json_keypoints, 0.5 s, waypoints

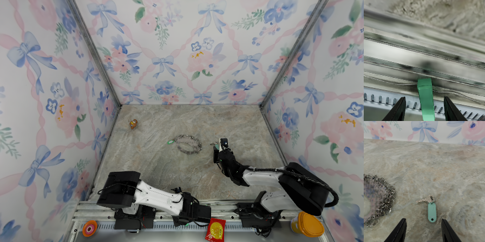R 307 -141 93, 90 7 -42, 9 -100 1, 45. L -29 66 29, -1 1 -100, 27 -96 -1, 47. Camera -123 75 886, 63 0 -78, 0 -100 0
{"right": {"points": [198.9, -149.2, 144.1, 304.5, -108.4, 92.9, 310.1, -172.7, 93.8]}, "left": {"points": [-28.5, 65.5, 148.9, -20.1, 34.0, 28.6, -38.3, 98.8, 29.2]}}

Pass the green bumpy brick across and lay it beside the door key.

{"right": {"points": [198.8, -149.1, 144.0, 304.5, -108.4, 92.9, 310.0, -172.7, 93.8]}, "left": {"points": [-28.4, 64.3, 137.2, -19.9, 32.3, 17.0, -38.1, 97.7, 17.5]}}
